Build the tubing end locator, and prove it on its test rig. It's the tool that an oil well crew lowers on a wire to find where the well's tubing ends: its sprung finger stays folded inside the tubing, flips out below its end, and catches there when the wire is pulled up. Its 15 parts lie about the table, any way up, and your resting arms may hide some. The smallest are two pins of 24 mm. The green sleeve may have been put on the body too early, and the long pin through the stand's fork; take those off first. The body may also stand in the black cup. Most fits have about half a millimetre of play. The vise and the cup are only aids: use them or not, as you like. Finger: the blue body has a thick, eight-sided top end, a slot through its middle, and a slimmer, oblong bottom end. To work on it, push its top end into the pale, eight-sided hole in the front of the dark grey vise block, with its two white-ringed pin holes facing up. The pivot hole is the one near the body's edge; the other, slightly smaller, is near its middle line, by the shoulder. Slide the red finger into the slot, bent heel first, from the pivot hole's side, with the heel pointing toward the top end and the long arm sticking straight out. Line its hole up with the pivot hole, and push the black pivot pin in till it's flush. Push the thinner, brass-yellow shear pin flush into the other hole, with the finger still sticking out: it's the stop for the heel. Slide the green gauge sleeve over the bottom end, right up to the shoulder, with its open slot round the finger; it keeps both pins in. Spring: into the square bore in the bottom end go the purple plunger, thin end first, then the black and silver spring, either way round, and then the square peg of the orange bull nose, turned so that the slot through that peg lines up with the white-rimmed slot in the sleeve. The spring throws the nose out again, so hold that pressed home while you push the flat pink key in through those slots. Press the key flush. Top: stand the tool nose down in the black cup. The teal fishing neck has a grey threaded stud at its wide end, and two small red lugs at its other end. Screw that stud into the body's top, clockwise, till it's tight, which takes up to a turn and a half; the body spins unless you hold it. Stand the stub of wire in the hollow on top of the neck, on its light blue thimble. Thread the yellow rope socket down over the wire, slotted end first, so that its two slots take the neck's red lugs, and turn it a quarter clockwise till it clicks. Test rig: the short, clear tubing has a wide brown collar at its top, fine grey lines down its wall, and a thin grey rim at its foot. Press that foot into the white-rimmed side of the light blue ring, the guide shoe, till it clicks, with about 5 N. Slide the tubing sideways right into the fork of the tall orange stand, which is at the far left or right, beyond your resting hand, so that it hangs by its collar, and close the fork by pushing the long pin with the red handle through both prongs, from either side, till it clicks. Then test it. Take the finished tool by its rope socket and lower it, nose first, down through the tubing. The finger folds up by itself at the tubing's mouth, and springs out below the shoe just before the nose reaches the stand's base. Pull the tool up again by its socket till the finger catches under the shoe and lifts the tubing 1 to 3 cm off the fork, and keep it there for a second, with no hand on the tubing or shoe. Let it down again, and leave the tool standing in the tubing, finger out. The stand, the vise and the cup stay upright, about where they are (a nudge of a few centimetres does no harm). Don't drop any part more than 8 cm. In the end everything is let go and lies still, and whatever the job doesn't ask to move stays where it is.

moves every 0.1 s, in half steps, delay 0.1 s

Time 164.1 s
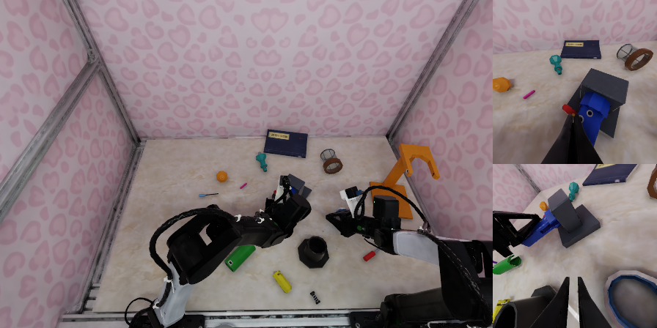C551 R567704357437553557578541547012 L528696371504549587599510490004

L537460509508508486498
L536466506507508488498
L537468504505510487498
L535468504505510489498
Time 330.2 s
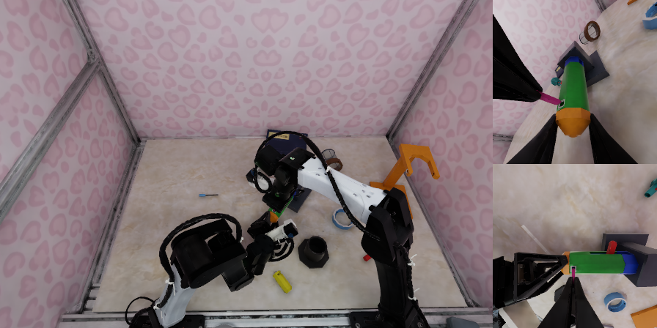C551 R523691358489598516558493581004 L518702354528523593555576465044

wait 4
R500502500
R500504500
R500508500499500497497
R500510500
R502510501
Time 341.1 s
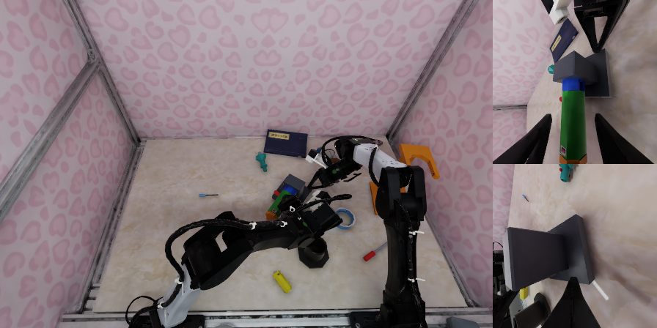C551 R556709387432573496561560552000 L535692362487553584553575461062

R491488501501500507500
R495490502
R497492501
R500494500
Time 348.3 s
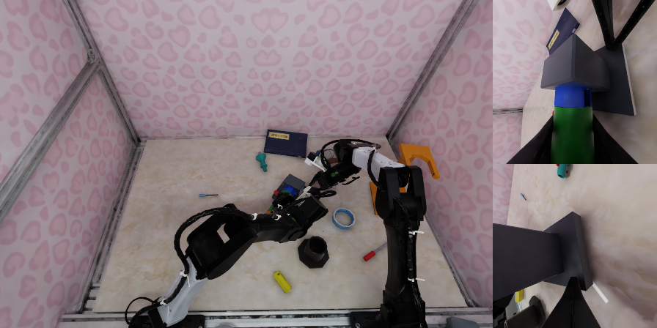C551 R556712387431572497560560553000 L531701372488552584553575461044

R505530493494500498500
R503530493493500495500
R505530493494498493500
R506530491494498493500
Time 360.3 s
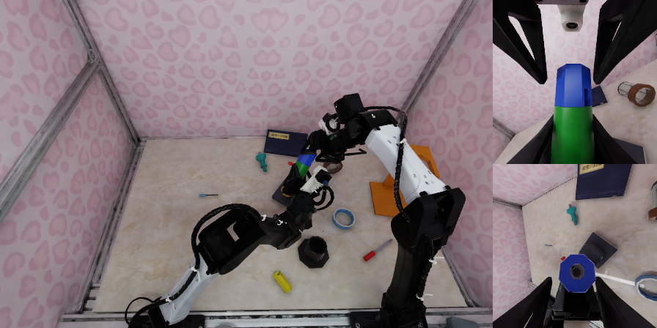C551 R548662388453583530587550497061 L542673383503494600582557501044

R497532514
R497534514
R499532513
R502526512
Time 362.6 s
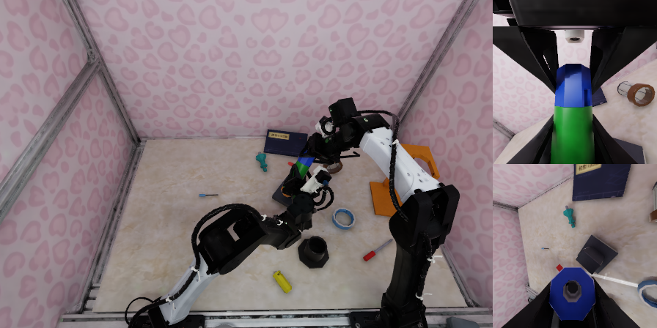C551 R547667390455584531587549496044 L542673383504494600583556501044

L498498499500500500512
L498496499500500500511
R497490501 L498506499
R497490501 L498506499
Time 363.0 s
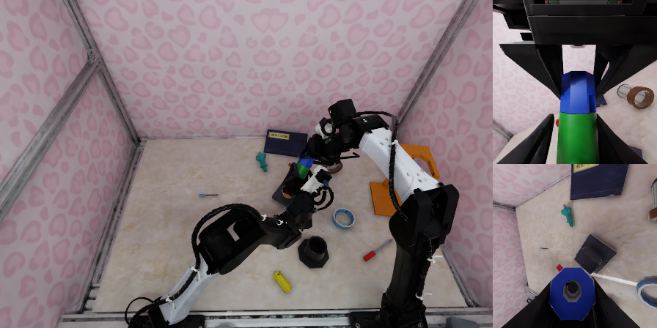C551 R547669390456584531588548495044 L543672383504492600583555501055

R496490500 L498506499
R497490501 L499506497
R497490501 L498506499
R497490501 L498506499
R496490500 L498506499
R497490501 L499506497
R497490501 L499506497
R497490501 L498506499
R497492501 L498506499
R497494501 L498508499
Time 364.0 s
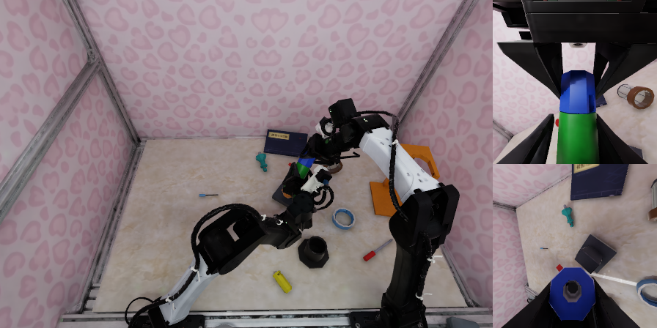C551 R547668390456584531588548495044 L543672383504493600583555501055

R497496501 L500508500
L500506500
hold
hold
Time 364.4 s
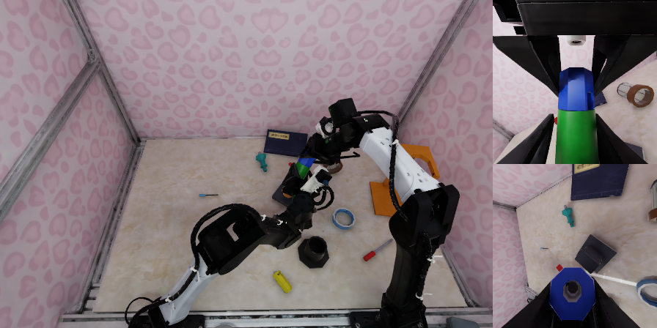C551 R547668390456584531588548495044 L542673382504493600583556500055

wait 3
L498504480
L495506464
L497502455
L502486464504500495500
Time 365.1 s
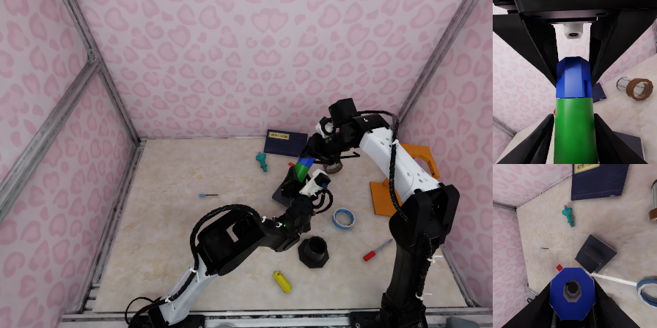C551 R547668390456584531588548495044 L541676380504496600581559499055

L501478470505500493500
L497478475507498494500
L495482474505498493500
L500484474504500495500
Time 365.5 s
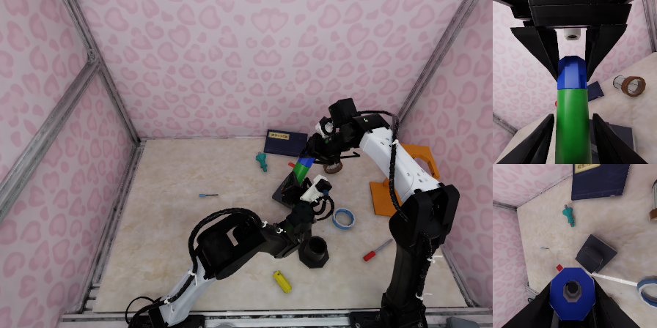C551 R547668390455584531587548495044 L541676375504496600581558499055

L499486476504500495500
L498484478506500496500
L498484478506500496500
L501486481506500496500
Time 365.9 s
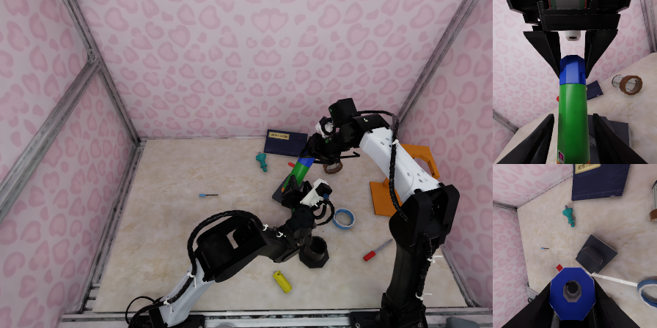C551 R547668390455584531587548495044 L541676372504496600582558499055

L502484486504500495500
L503482493504500495500
L502484494
L502486494
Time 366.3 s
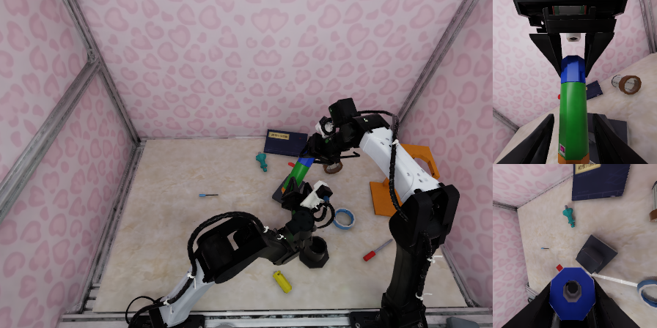C551 R547668390455584531587548496044 L541676371504495600582557500055

L502486494
L502488494
L503490497
L501496498
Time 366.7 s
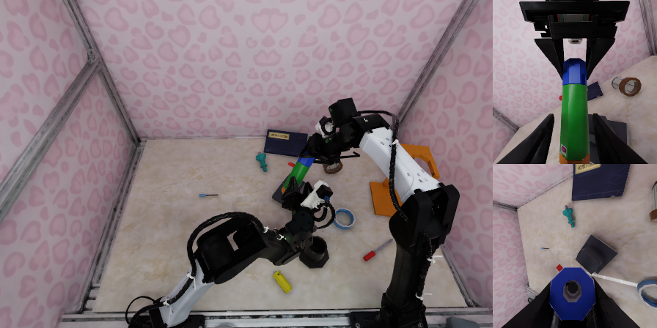C551 R547668390455584531587548496044 L541675370504494600583556500055

hold
hold
hold
hold
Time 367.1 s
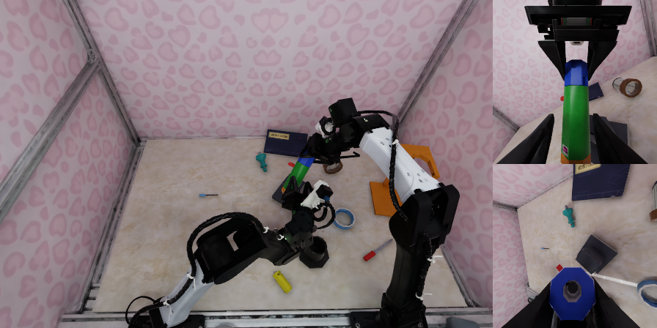C551 R547668390455584531587548496044 L541674370503493600583556501055

L487496480492514503500
L472490456486528503500
L465506438481538503500
L474522436478544500500
L492544456480536501500
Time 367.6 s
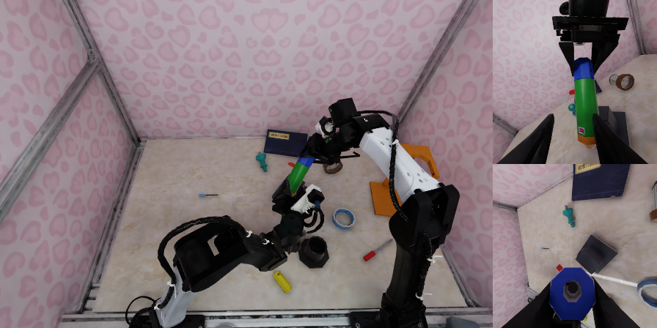C551 R547668390455584531587548496044 L533671363514498599581557490055

R502488473510492497490 L496568457478536506500
R505476446520482493490 L493574454478536506500
R507468436523480492490 L488564456479532504500
R504448426530476490490 L484558455480534501500
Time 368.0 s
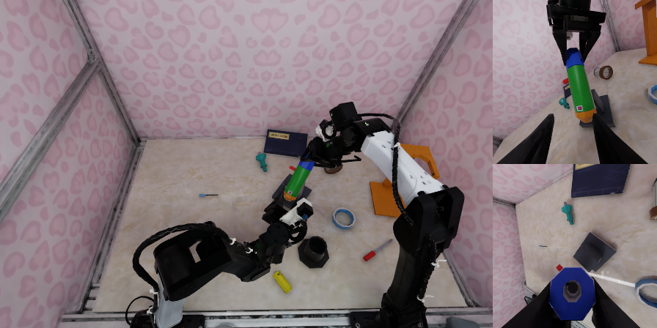C551 R548669385455584531588547500044 L529678355530508595576558471055

R503442430537474489490 L483558452479536498500
R504462437533476488490 L483558456481532499500
R509472435532476485490 L481556456482532497500
R510480437533476483490 L482550454483534495500
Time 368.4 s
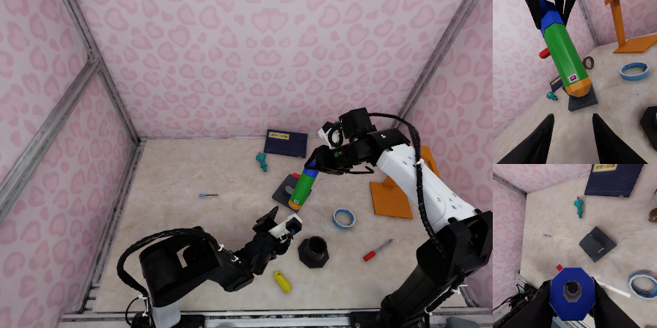C551 R547660373452580537588544518044 L525687347545518587567557453055

R512486444530480484490 L483544456483530493500
R511484442533480483490 L483542456484532491500
R511484442535478484490 L485544453484532491500
R512490449533480483490 L482544454484530491500
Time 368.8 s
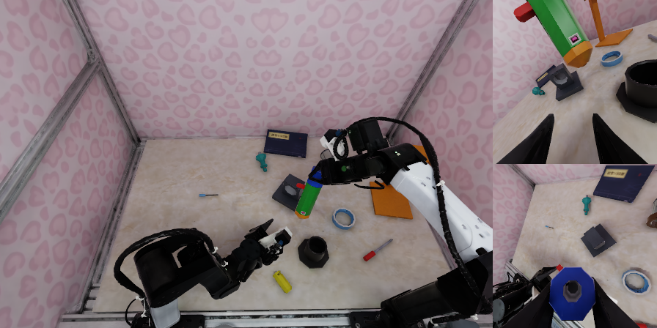C551 R548657362451577541586537534044 L520695340557527578558553439055

R513492442535478484490 L495528470488522493500
R512496438539478483490 L505514487492514493500
R511502451535482484490 L508506497496508494500
R512502449535482484490 L504508500496502494500
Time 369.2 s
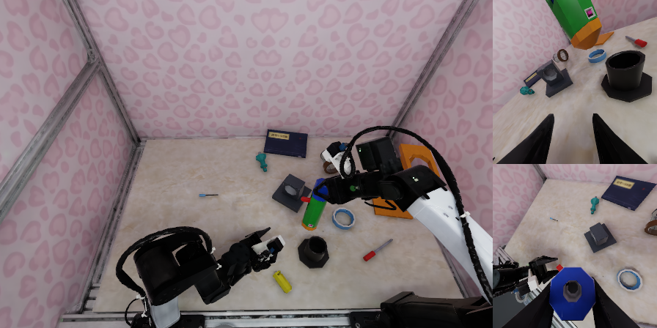C551 R550656349449573545582527550044 L518699336566529570552550431055

R512504455536482485490 L501512503
R511510461532484485490 L499514502
R512510466532486485490 L499512502
R509506478529488486490 L498504504
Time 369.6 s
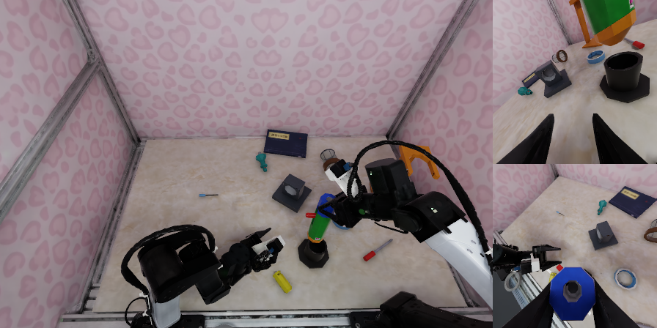C551 R551656338446569548576516563044 L518700336566529569552548430055

R508510481527492487490
R507508488524494488490
R509508495522496489490
R507506503519500490490
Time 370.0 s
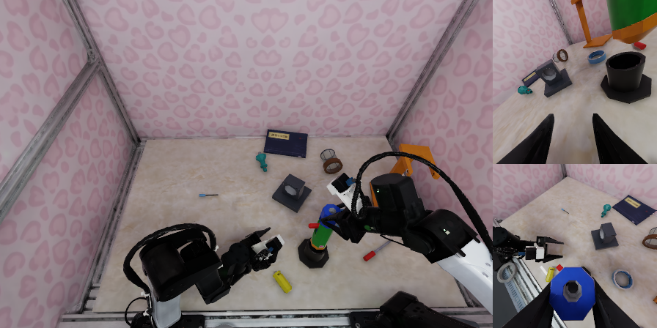C551 R551657331444567549571507570044 L518700336566528570554547430055

R506504511516502492490
R505510515514504493490
R506516517513504494490
R504520517513506494490
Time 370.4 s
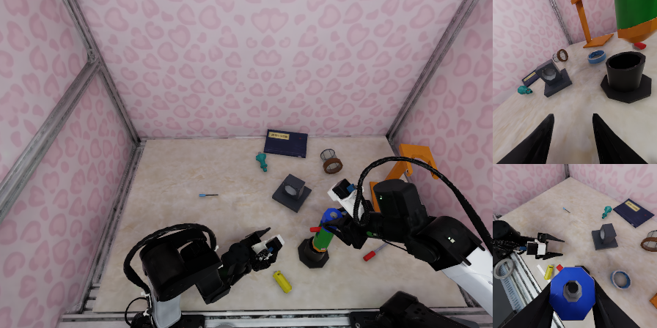C551 R552658329444566550569504572044 L518700336566528570554547430055

R503516519512506496490
R502506522512506496490
R503498525512506498490
R502496527512506498490
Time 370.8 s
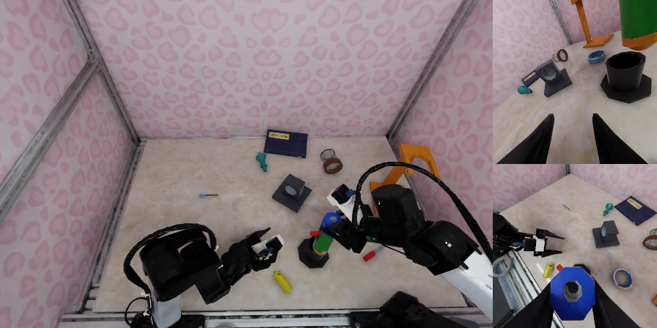C551 R552661328444566550568503573044 L518700336566528569553547430055

R503498525512506498490
R501498524512506498490
R500498522510506497490
R502498520510506497490
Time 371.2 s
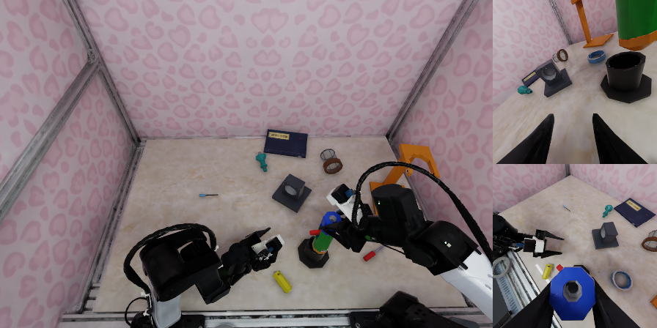C551 R552661329444566551568502573044 L518700336566528569553547430055

R502498516507506499490
R502502512
R500502504
hold
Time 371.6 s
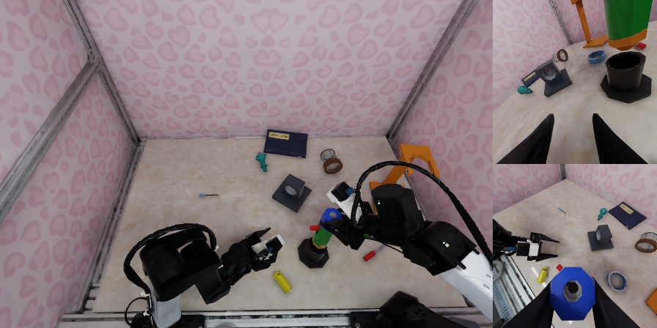C551 R552660331446564555570498571044 L518700336566528569553547430055

hold
hold
hold
R498512499
R498524499
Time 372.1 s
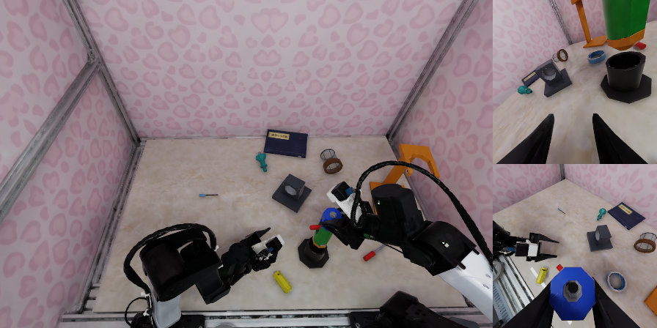C551 R552660332446564555571498571044 L518700336566528569553547430055

R500532500
R501530498501500503490
R500518500505500504490
R499508502507500505490
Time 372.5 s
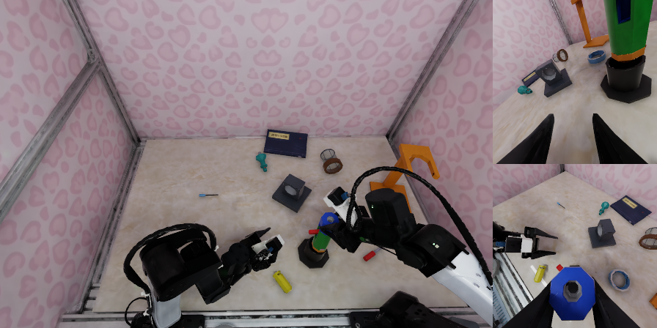C551 R553667331448566554571499571044 L518700336566528569553547430055

R498504504507500505490
R498506504505500504490
R499512502
R500518500
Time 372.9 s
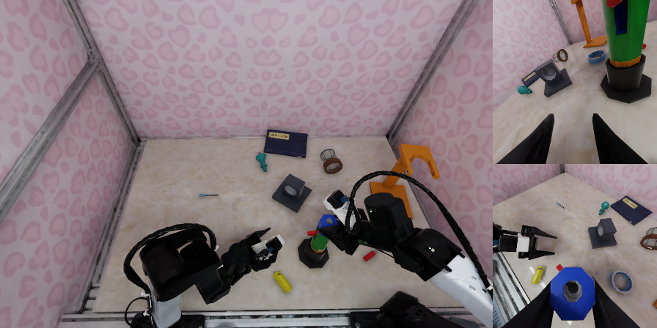C551 R552670332447564555571498571044 L518700336566528569553547430055

R501530498
R501534498
R503524499
R503518499
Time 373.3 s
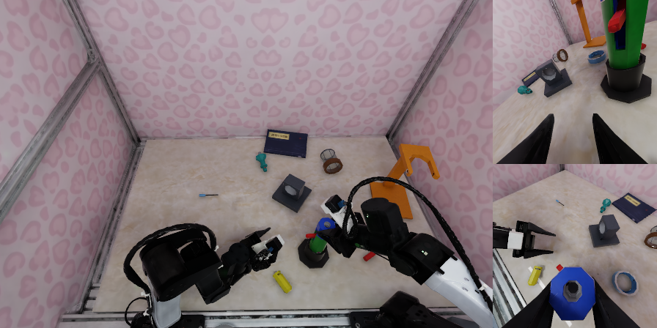C551 R552675332447564555571498571044 L518700336566528569553547430055

R503514499
R501514498
R503514499
R503510499
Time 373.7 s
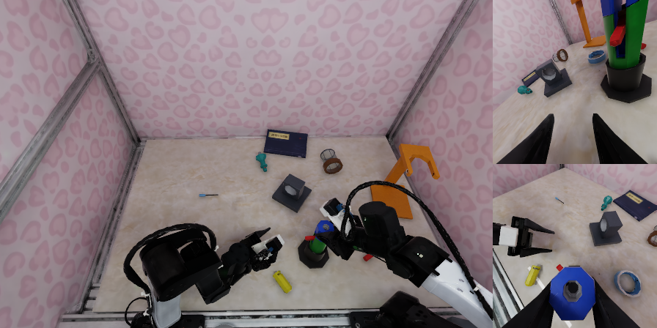C551 R552679332447564555571498571044 L518700336566529569553547430055

R503510499
R503510499
R503510499
R503504499
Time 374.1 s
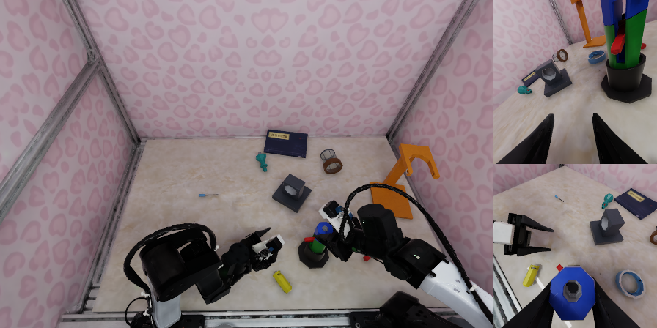C551 R552681332447564555570498571044 L518700336566529569553547430055

R501502498
hold
hold
hold
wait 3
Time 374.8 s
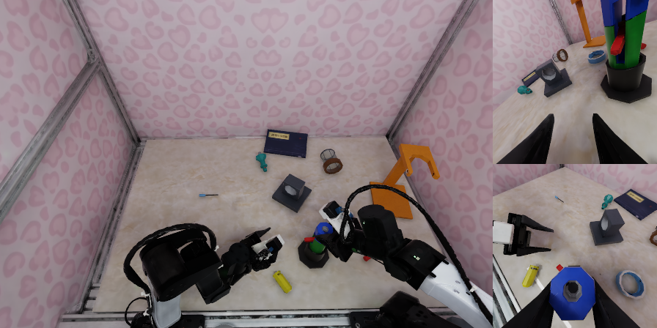C551 R552681332446563556571498571044 L518700336566529569553547430055

hold
hold
R501502498500500500514
R501502498500500500514
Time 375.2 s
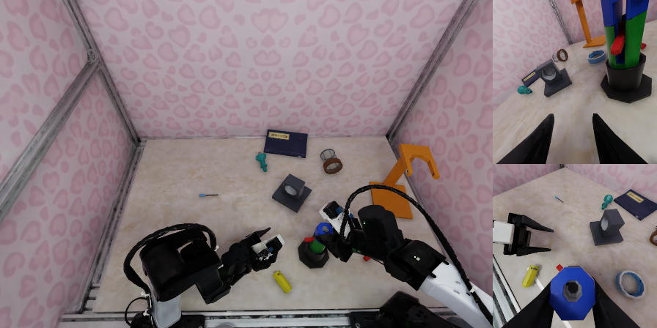C551 R552681332446563556571498571044 L518700336566529569553547430055

R500502500500500500513
R505512493494500498500
R506518490491500494500
R506520490491500494500
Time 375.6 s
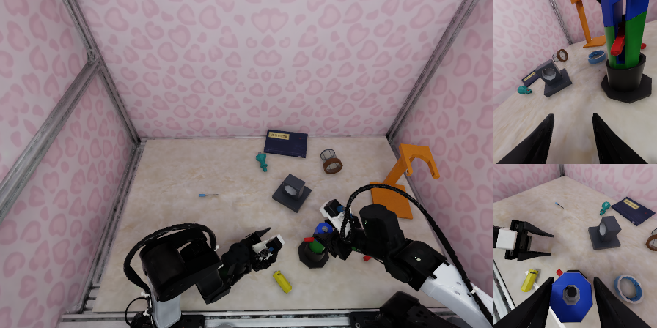C551 R551679333445560558571497571056 L518700336566529569553547430055

R506518490491500494500
R506518490491500494500
R506514491493500495500
R504510495
R503506499
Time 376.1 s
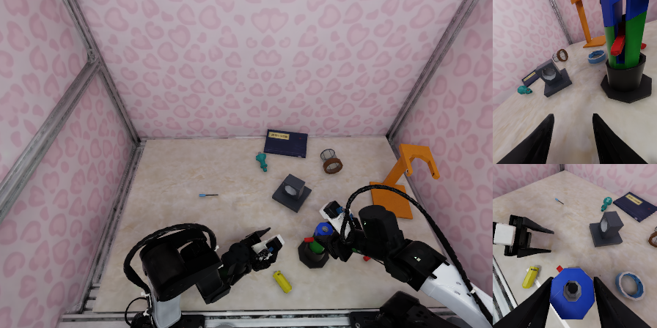C551 R552681332446562556570498571056 L518700336566529569553547430055

hold
hold
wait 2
R513482488
R525466476
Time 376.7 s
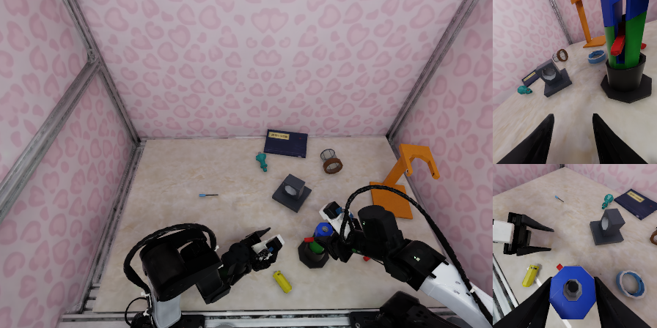C551 R552681331446564555570498571056 L518700336566529569553547430055

R536450465
R537434461
R515436491502498501500
R492446519
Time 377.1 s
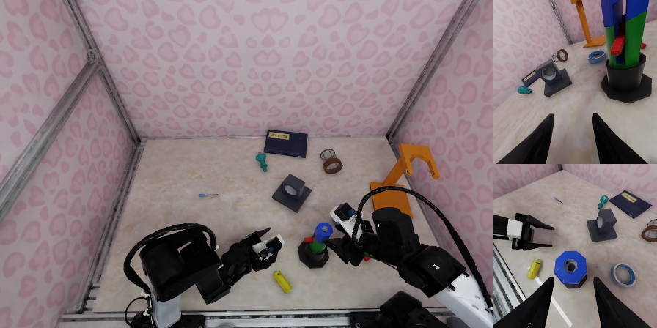C551 R558675328447562557572498569056 L518700336566529569553547430055

R470456546498498499500
R462460562498500499500
R455454573504504502500
R452440582510506506500
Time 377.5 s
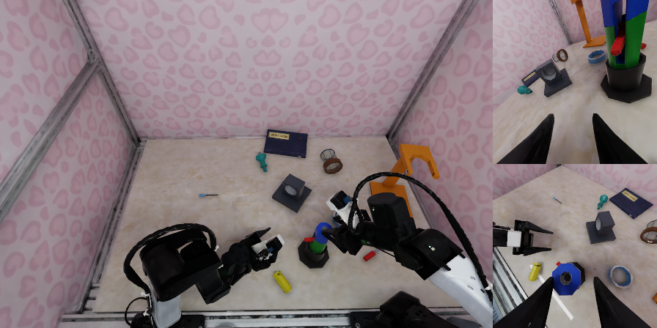C551 R555672333449568553572500569056 L518700336566529569553547430055

R462444567512506507500
R466450573514510508500
R463458580513512505500
R455464594511514505500
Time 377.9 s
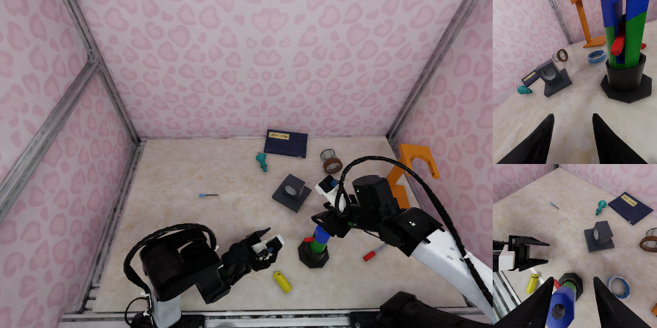C551 R549670343450569553573500568056 L518700336566529569553547430055

R463464576511512505500
R465466576513514505500
R463468580513516505500
R457474595511518505500
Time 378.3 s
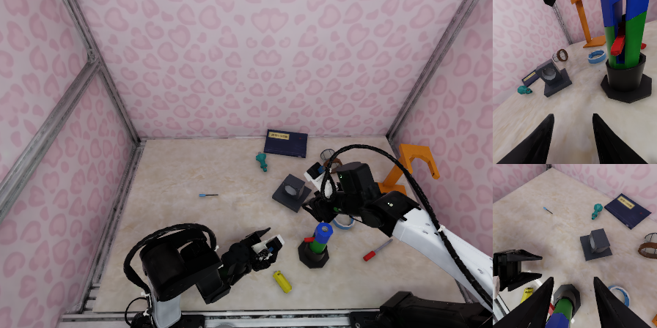C551 R544670353454570555576500565056 L518700336566529569553547430055

R467474577511514505500
R467478577511516505476
R465480581511516505476
R457486595511518505487
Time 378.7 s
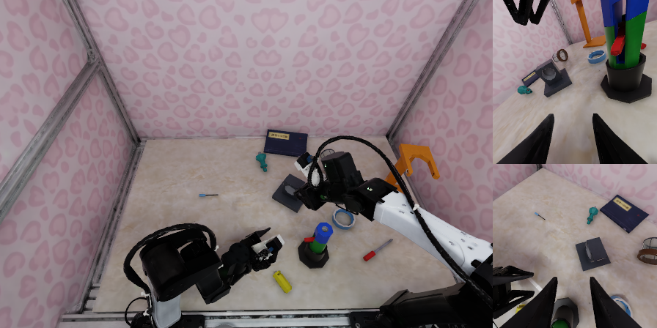C551 R540673364458571557580499560039 L518700336566529569553547430055

R467486575509516504500
R468488573509518504500
R467488577511518505500
R461496592511520505500
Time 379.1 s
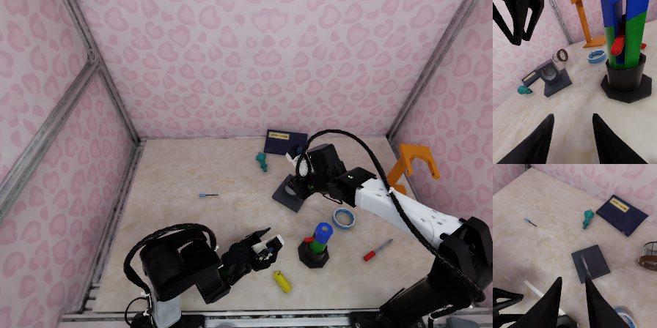C551 R535676374463572558584499555033 L518700336566529569553547430055

R468496573509518504500
R471500572507518503500
R467498575509520504500
R462504588509522504500
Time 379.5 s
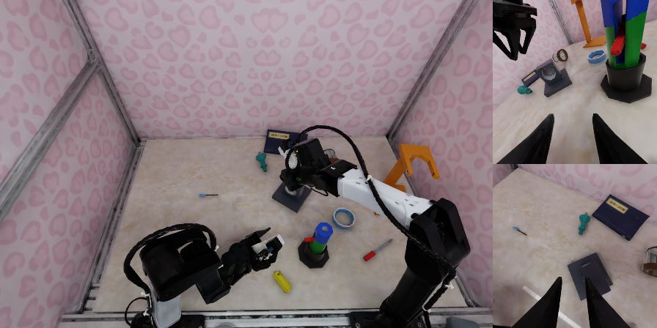C551 R531681384467573560587499549033 L518700336566529569553547430055

R472504569507518503500
R473510567506518500500
R473508571506520500500
R466514583506522500500
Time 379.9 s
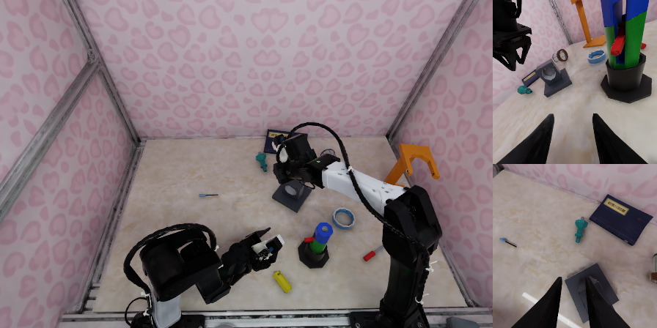C551 R527686392472574561590499544033 L518700336566529569553547430055

R476516559504518500500
R481528553501520498500
R481530557501522498500
R474530569503522499500
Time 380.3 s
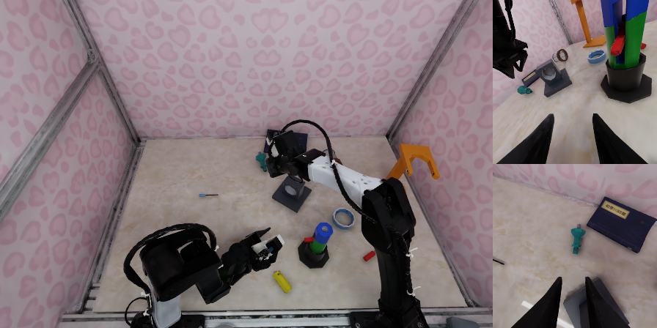C551 R522692404477574564593498535033 L518700336566529569553547430055

R481528553501520498500
R490532535500516496500
R495528524502514496500
R494526521503512497500
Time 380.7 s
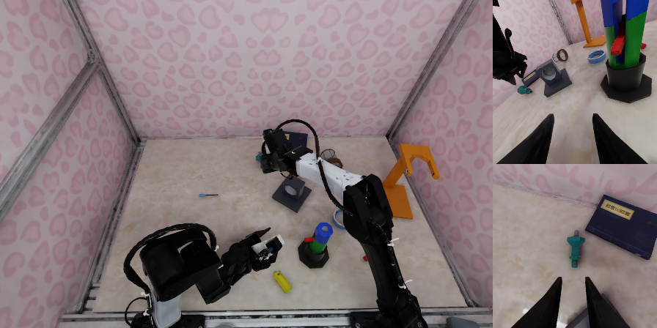C551 R519699412482575564596498529033 L518700336566529569553547430055

R494524521503510499500
R491516522504510500500
R492508520506508500500
R493502517506506500500
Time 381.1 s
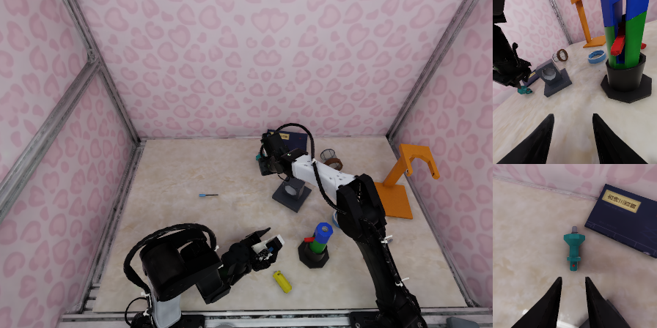C551 R519705413485576563597497526033 L518700336566529569553547430055

R495502513508506501500
R494504515508506501500
R495508513508506501500
R495514511506504500500
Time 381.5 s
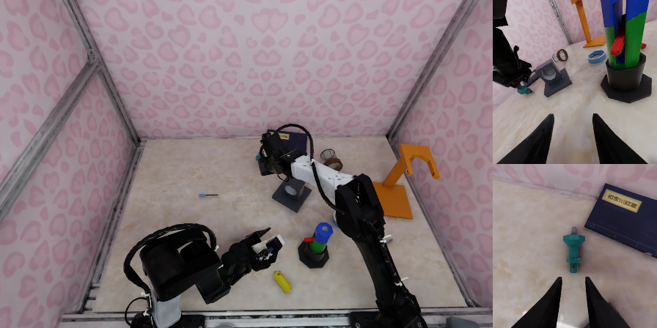C551 R519705414485576564597498525033 L518700336566529569553547430055

R497514507505504498500
R497512507505504498500
R497508507505504498500
R497506507504504500500
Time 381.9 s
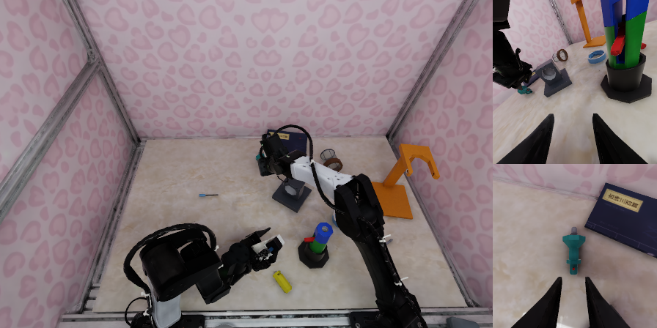C551 R519706414485575564597498525033 L518700336566529569553547430055

R498506506
R498506506
R498508504
R497506503
